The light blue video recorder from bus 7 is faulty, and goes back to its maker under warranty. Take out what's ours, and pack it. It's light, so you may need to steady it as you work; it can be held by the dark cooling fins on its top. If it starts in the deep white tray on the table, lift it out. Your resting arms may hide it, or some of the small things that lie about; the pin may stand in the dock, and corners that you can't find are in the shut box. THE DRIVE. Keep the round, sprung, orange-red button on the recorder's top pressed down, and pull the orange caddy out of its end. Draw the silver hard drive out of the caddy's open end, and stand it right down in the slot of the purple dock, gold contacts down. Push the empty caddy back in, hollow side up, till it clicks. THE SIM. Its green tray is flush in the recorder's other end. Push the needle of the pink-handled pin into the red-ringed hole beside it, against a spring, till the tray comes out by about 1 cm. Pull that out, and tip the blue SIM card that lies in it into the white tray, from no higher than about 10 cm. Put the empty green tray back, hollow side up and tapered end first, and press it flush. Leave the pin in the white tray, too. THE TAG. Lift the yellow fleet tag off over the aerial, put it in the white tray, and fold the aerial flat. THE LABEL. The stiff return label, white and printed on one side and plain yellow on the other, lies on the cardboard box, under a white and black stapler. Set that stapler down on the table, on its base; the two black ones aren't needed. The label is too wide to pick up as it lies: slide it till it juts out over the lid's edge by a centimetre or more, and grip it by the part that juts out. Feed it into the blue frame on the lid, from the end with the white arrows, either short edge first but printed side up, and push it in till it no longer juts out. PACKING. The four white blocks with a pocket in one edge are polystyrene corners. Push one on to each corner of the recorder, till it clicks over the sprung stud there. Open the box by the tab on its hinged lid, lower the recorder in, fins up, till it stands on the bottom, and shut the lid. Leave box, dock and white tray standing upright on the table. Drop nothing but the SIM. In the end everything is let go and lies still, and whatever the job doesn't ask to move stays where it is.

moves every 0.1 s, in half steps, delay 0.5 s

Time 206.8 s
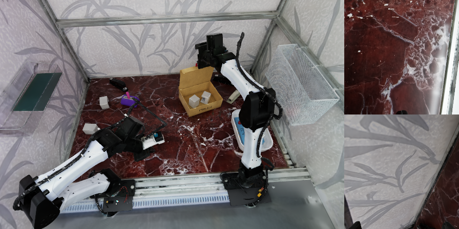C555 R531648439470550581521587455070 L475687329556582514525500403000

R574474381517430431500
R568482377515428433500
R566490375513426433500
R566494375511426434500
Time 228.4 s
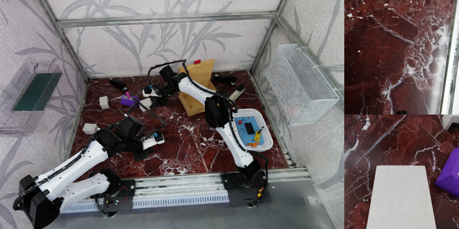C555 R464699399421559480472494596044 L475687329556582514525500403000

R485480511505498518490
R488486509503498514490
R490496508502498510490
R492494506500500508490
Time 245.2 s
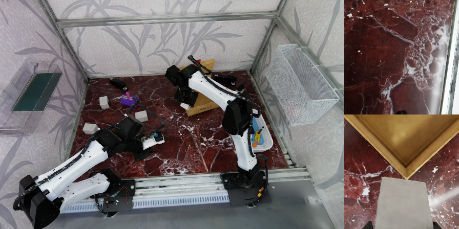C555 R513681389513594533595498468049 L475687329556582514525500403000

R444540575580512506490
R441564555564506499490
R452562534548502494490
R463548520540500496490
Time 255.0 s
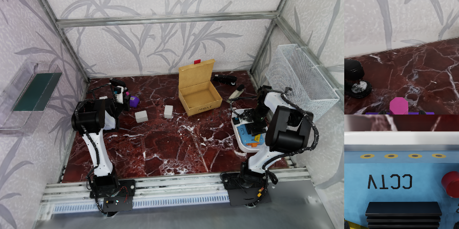C555 R599705367501600500493500600091 L430698423528515595596501471029

R502512502 L498498504
R502512502 L498496504
R500508500 L498494502
R500504500 L498494502
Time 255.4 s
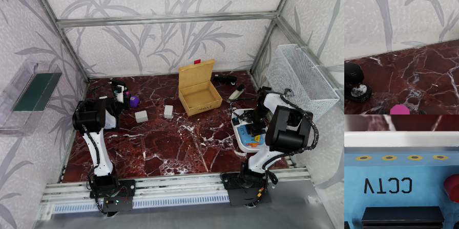C555 R599706367502600501493499600091 L430698423528515595596500471029

hold
R500502500498500500460 L500500500500500500471
R500502498498500500460 L500502500498500500471
R500500498498500500460 L500502500498500500488
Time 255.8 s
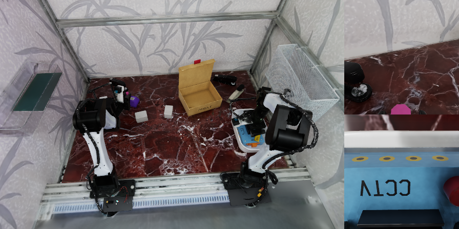C555 R599707367501600501493499600091 L430698424528514595596501472029

R500500498498500500460 L500502500498500500488
R500500498498500500460 L500502500498500500488
R500500498498500500460
hold
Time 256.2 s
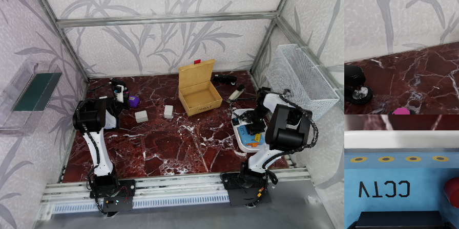C555 R599708367501600501493500600064 L430698424528513595596501472014

hold
hold
hold
R498486494 L500488496494500500490
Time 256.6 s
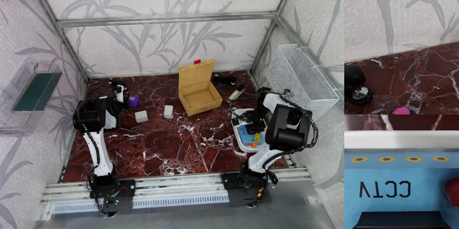C555 R599708368501600501493500600064 L430698424528513595596501472014

R497474488494500502490 L500476494488500499490
R495460484492500502490 L500446494492500500490
R493448480492500502490 L500418498500500502490
R495428488 L504428498502502506490
R496412498 L510454498500502508490
R498398502506502500490 L514488495494504510490
R498390500508504498490 L516506493489504512490
R492390502512522499490 L518506491485506515490
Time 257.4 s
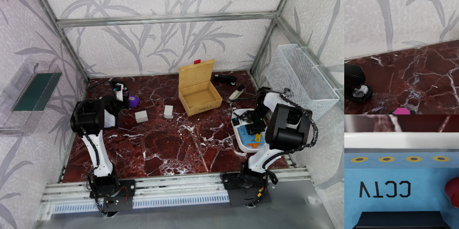C555 R599706365500600495493505600064 L430693424528517595596499472014

R486390505514538497490 L521500489485508519490
R440416495512560497490 L531508477473512529490
R395440485510574498490 L538528464460516536490
R358460461508582500490 L569522443450530550490
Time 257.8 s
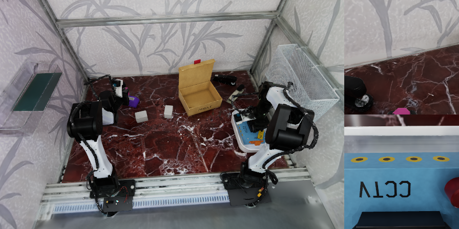C555 R599695366500600494494506600064 L431691423528522593596500471014

R352470445508590502490 L596516422443540557490
R371480432508590504490 L611516397439550565490
R385482430508588504490 L608520379437554567490
R409484436510578504490 L591534362433554571490
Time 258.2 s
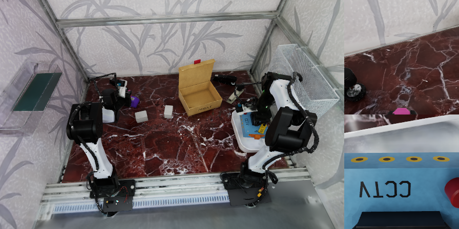C555 R593685367502600497515503599064 L436692422530536589594506466014

R423486440510568506490 L575542353430554573490
R442488449510552506490 L563544347432554573490
R454488458510538506490 L555550344432554575490
R469486477508526508490 L545566346432554577490
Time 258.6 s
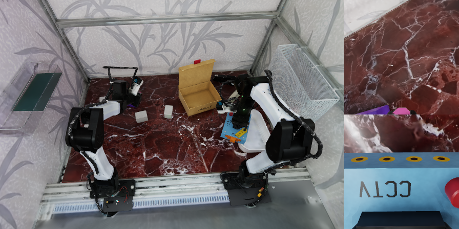C555 R570683358503600496548502588064 L456690413535563569579519442014

R482486489508516508490 L539568350434554579490
R490486498508510508490 L537564364444552575490
R490488500510506508490 L536556380453548570490
R490488500510502508490 L531560403463540558490
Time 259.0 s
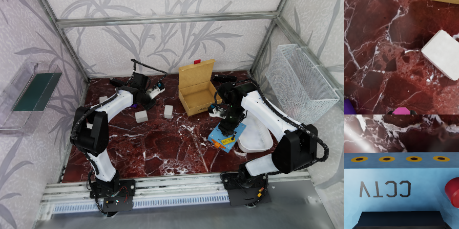C555 R560683349504600496567500574064 L474690397527587541551523417014

R490488500510500508490 L526564425472532547490
R490488500508498508490 L499566446478520535490
R490492502506498506490 L478564463483510525490
R492498502 L465552476487504519490
